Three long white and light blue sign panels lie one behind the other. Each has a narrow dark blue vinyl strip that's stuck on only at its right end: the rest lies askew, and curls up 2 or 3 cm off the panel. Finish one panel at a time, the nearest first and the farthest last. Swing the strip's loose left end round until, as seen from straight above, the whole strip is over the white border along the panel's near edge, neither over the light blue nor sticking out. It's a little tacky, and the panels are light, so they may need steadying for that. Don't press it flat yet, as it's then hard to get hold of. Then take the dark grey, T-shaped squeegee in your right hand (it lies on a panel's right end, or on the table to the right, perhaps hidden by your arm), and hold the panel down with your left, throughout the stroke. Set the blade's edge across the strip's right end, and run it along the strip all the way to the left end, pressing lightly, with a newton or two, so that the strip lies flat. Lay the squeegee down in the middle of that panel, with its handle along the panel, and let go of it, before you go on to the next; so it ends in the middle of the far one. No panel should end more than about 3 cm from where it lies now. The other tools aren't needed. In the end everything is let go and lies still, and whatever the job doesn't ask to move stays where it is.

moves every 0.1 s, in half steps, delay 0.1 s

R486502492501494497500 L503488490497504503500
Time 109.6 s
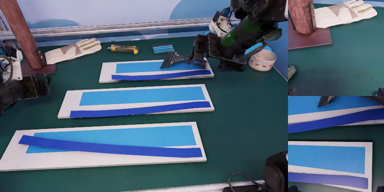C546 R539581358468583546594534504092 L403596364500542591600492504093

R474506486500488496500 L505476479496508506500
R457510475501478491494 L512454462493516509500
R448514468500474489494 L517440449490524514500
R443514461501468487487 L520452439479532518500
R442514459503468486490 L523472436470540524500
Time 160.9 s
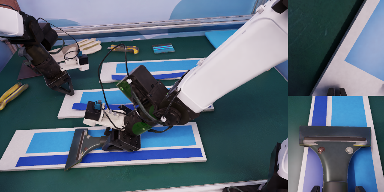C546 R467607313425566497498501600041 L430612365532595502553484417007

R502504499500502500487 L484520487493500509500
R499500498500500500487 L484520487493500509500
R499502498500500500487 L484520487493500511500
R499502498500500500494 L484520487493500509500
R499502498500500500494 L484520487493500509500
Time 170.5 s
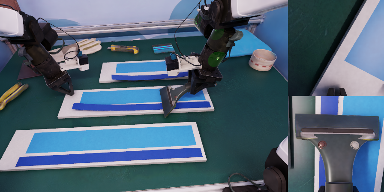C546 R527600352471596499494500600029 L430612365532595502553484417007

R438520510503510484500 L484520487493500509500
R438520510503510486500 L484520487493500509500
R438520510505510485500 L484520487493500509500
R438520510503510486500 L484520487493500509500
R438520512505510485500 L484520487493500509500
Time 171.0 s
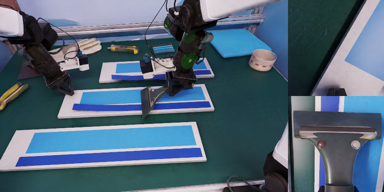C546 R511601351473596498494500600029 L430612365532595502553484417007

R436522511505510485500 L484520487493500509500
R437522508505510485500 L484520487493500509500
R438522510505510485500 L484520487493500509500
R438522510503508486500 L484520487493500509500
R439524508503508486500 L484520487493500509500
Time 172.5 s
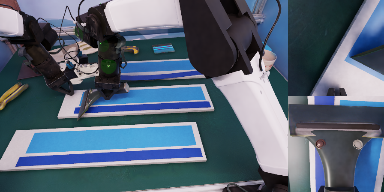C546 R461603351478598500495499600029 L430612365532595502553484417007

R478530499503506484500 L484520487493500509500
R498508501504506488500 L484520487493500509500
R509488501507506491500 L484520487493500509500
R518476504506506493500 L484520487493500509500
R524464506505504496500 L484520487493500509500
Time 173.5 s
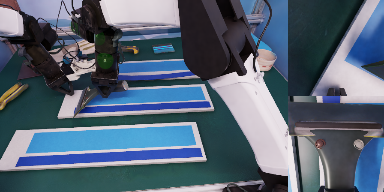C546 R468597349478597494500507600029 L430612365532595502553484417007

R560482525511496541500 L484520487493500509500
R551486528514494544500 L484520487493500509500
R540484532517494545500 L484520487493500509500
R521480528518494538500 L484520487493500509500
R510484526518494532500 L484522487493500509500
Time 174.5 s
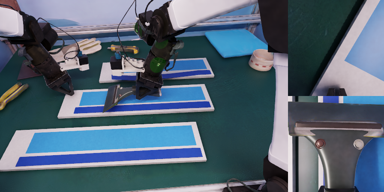C546 R488602350455589491500509600029 L430612365532595502553484417007

R495488517516496513500 L484520487493500509500
R499494513513498512500 L484520487493500509500
R501498515512498510500 L484520487493500509500
R504498516512500509500 L484520487493500509500
R499494515514498508500 L484520487493500509500
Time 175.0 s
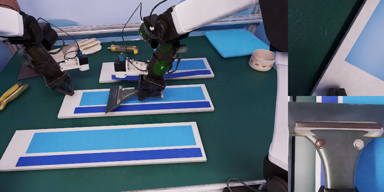C546 R489604351453588492498508600029 L430612365532595502553484417007

R497492514512498509500 L484520487493500509500
R496490512511498507500 L484520487493500509500
R496488512511500507500 L484520487493500509500
R498488511511500507500 L484520487493500509500
R498488511511500507500 L484520487493500509500
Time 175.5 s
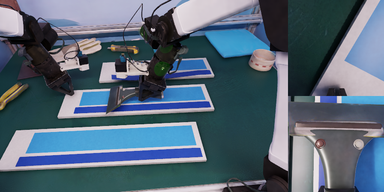C546 R489604351452587493498507600029 L430612365532595502553484417007

R498488511508500505500 L484520487493500509500
R498486511508500505500 L484520487493500509500
R496490508506500504500 L484520487493500509500
R499496503 L484520487493500509500
L484520487493500509500
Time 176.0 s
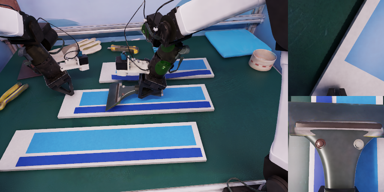C546 R489603352450586497498502600029 L430612365532595502553484417007

R501504497 L484520487493500509500
R501504497 L484520487493500509500
L484520487493500509500
L484520487493500509500
R500516500 L484520487493500509500
R500530500501500497500 L484520487493500509500
R498542501 L484520487493500509500
R497550503503498497500 L484520487493500509500
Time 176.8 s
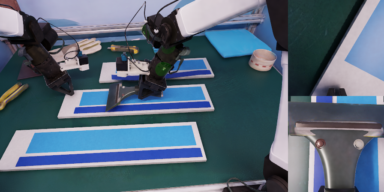C546 R489604352449586497498502600029 L430612365532595502553484417007

R496542506 L493510494497500503500
R498536505 L503500501499500498500
R499530503500500494515
R500526500498500494515
R501528497497500492510
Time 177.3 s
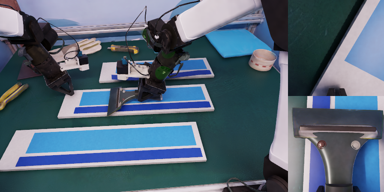C546 R489606353448585499497499600037 L430612365532595502553484417007

R505528496495500493500
R505528496495500491500
R508522497495502493500
R504496499498502494500 L503488501501500497500
R504472500 L503478503
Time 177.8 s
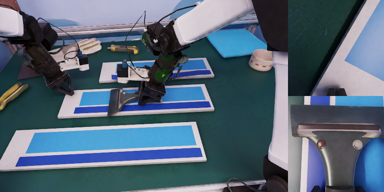C546 R489609353449586498497501600042 L430612365532595502553484417007

R501442504502504495511 L504462505
R500414506505504496511 L503444503503502497500
R506398521507510495511 L505426507505502496500
R512394532508514493505 L508412510507504495500
R525416551507520489500 L515400512511506494500
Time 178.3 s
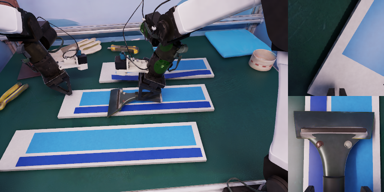C546 R489599356452588500499499600057 L429609364530595498553482417007

R537442561505524483500 L519394510511506494500
R551466569502528482494 L535400513514510493500
R557488573501530478494 L549408516516514490500
R557504573498530477488 L562420518517516487500
R555506574500530477491 L575426519519518487500
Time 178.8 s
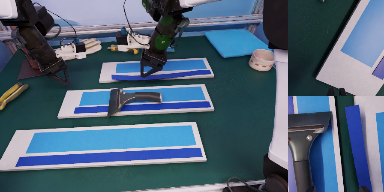C546 R493591368458590510511494599050 L431600366530596500552484416007

R554500576502530478487 L580434522518520485506
R554496578503530480492 L583440523517520483506
R557496579503530480488 L585446522517520481511
R556498577503530480492 L586456520516520479508
R557502575503530480488 L588464519513522478512
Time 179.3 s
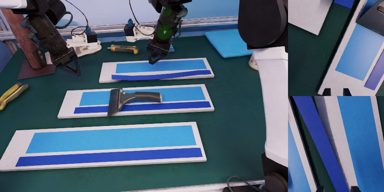C546 R502592386472594519527489596028 L443593370532595504543489410020

R557502575503532480492 L589466523515522477508
R545524564503528480493 L591462528517522477512
R536544553502526482500 L593460528519524476508
R523568534499520485500 L593458528519524476512
R513578529500516489500 L593458528519526476509
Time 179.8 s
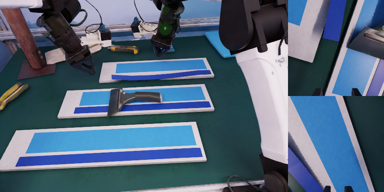C546 R507597397483596523537485592018 L453592372537593504534490407037

R507566525504512494500 L593462526519526476512
R506554521508510497500 L593466526519526476508
R505540513506506498500 L581480524518524479507
R503528514506506498500 L571490525516520479500
R502516512504506499500 L554488521515516482500
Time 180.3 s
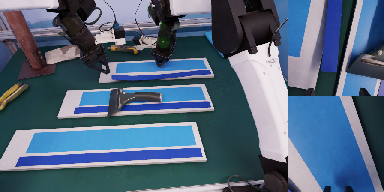C546 R508609400487597523540484590018 L464593375542591504524493403052

R505514507504506499500 L546488521515514482500
R505516502 L543486518515514482500
R507516502 L543488514513514483500
R506508504 L542494510509514484500
R506506504 L538492505507512485500
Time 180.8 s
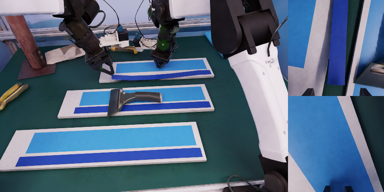C546 R508611400487596524540483590018 L467596378544590507522497402053

R505508502 L537492503507512485500
R504510500 L535490502507512485500
R506512500 L536492504507512485500
R506510500 L536492504505512485500
R504508500 L535490502505512485500
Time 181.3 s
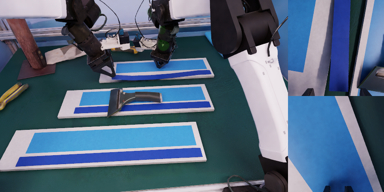C546 R508611401487596525541482589018 L467599379545589507521497402053

R503506501 L534484500505512485500
R504506500 L534478500508510486500
R504506500 L532476501508510486500
R502506499 L532476499506510487500
R502506499 L532472501506510487500
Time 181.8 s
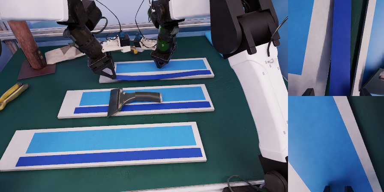C546 R509612401488596525542482589018 L468601379545589506520497402053

L530474500506510487500
L522476502507506489500
R499504498 L513478506506504493500
R499504498 L505482507505502496500
R499504498 L502484506
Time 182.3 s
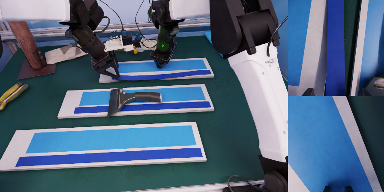C546 R509612401488596525542482589018 L471599378550586506516497401053

R501504497 L500486504
L496490501
L496494500
R501504497 L497496499
L497496499
R501502497 L497496499
R501502497 L497496499
R501504497 L498496501
L498496501
R501502497 L498496501
L498496501
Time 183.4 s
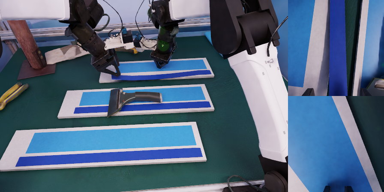C546 R508612401488596526542481589018 L472598379551586507515499401053

hold
R501502497
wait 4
R502506495497500499500 L500514500
R505512490495500498500 L500526500
R506516487492500496500 L499546498
R506518483492500496500 L499564496
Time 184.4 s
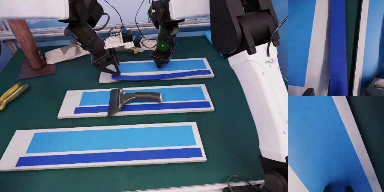C546 R508612401488596526542481589018 L472598379551586507515499401053

R508518480490500495500 L499566498
R511520477488500496500 L501562504
R511520477488500496500 L502548506
R509520478488500496500 L501542504
R509520478488500496500 L499542498
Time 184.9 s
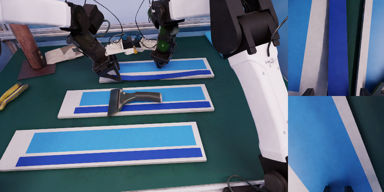C546 R508612401488596526542481589018 L472603379552585508515501401053

R509520478490500495500 L498544494
R509520478490500495500 L497544492494500502494
R511520477488500496500 L497544492494500502494
R511520477488500496500 L498538494494500502487
R509520478487500494500 L499528498494500502487
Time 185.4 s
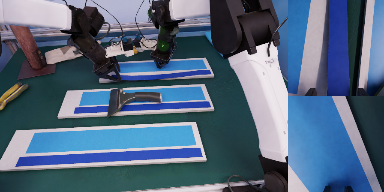C546 R508612401488596526542481589018 L472605379551585508515501401046

R509520478487500494500 L499516498496500501487
R509520478488500496500 L502504499498500501488
R511520477488500496500 L500496500500500500492
R509520478488500496500 L501496502
R509520478487500494500 L501496502
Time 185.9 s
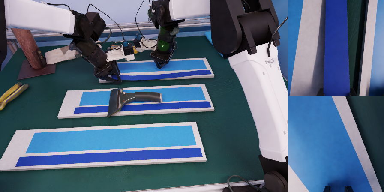C546 R508612401488596526542481589018 L472609378551586506515498401026

R509520478487500494500 L500496500
R509520478488500496500 L503496501
R511520477488500496500 L498488518502504499500
R511520477488500496500 L493482534501508497500
R511520477487500494500 L495484532503508497500
R509520478488500496500 L498490530503512497500
R509520478488500496500 L499496526500514496500
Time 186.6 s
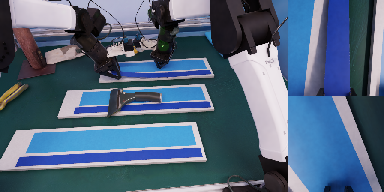C546 R508612401488596526542481589018 L472607382550586506513499401026

R509520478488500496500 L498496524500512496500
R509520478487500494500 L497498520500512496500
R509520478488500496500 L497498516499510496500
R509520478488500496500 L498498518499510496500
R509520478488500496500 L499500513498510494500
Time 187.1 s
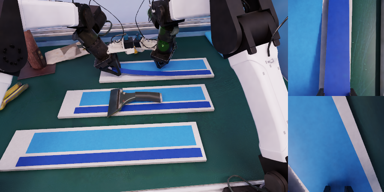C546 R508612401488596526542481589018 L471607387550587503506500400026

R509520478487500494500 L500504504499508496500
R509520478488500496500 L500510496497506497500
R511520477488500496500 L504514492
R509520478488500496500 L504514494
R509520478487500494500 L504514494
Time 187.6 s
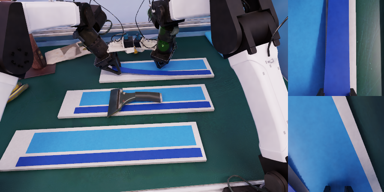C546 R508612401488596526542481589018 L471607389550586502504500400026

R509520478488500496500 L502514493
R509520478488500496500 L501514491
R511520477488500496500 L501514491
R509520478488500496500 L501514491
R509520478488500496500 L502510493
R509520478488500496500 L502506495
R509520478488500496500 L503504497
R509520478488500496500 L503502497
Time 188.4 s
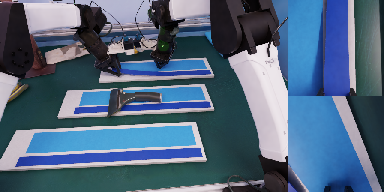C546 R508612401488596526542481589018 L471609388550586501503500400026

R509520478488500496500
R509520478488500496500
R509520478488500496500
R509520478488500496500
R502508495497500499500 L500498500500500500526
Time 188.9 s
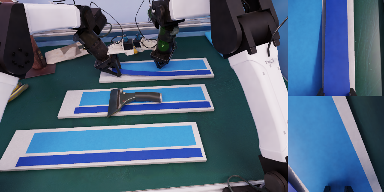C546 R508612401488596526542481589018 L471609388551586500503499400026

R495494515507500502500 L500496500500500500526
R494480517508500504500 L489486500501500502515
R494464517510500505500 L477478502
R494436513508498504500 L460460500
R497410510506498504500 L445440501
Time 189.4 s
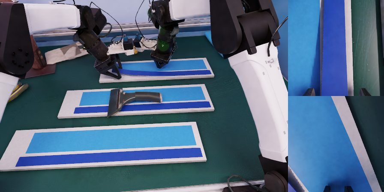C546 R508612401488596526542481589018 L471609387552585499502498400052

R496382508505496507500 L433422508505494502500
R496364508507496508500 L433406514508490504500
R491368488507490512500 L453410528511478507494
R488376468506484515500 L470418539514466510494
R477388444508478523500 L477432549513454512492
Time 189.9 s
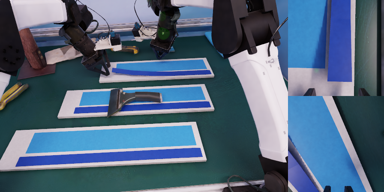C546 R508601401488596524541483589018 L460605389551586500508495400048

R466390436515474531500 L478444555513446517495
R453400430521470539506 L477452560513442517492
R443408442527468543506 L479452565515440518494
R433418450532466546510 L481456571517440517488
R426424450532464548507 L483464575518438519491
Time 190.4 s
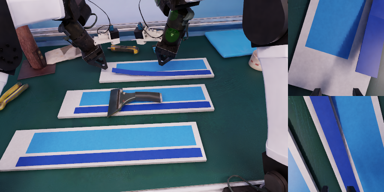C546 R507595381473595517531492595026 L457603397541590514539496408033

R425426451532464548510 L484496568514448516487
R425424453533464550507 L487532558511458513487
R425422453535464549510 L488556543506472511487
R425422451533464550507 L489556534506480511490
R424422449533464550510 L492536524505486509494
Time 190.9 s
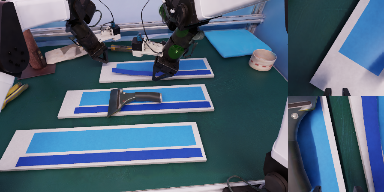C546 R501597364452586515517492598042 L456608404533591524557501418010

R428422454532466548507 L493518522507490508500
R438422471530472540500 L494504519509492507500
R445430484529476538505 L495502517509492507500
R451440495528478535505 L494502513507494506500
R456450491525478533500 L494498513507494506500
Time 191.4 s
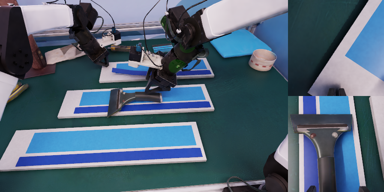C546 R495597355438578513507489599052 L456611405532591525558502419006

R457448494524480532500 L493500509505494507500
R461440504525482527500 L493500509505494507500
R464438511524486525500 L493500509505494507500
R467442514523488521500 L492502507505494507500
R471450513520488520500 L492502507505494507500
